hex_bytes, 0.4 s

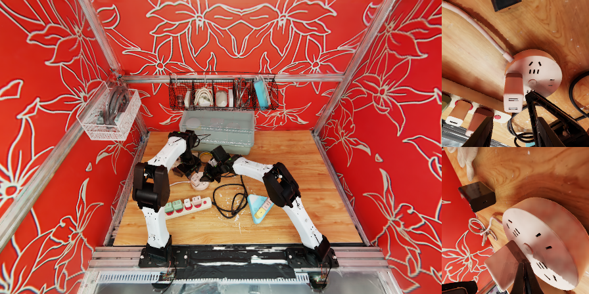R -106 831 475, -75 66 -8, 66 72 -20, 0. L -144 772 468, 11 99 -10, 66 0 75, 48. Camera 883, -1 77 64, 100 1 0

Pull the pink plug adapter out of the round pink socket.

81990988C79E811856FFF81A7F68C282981380F7CB
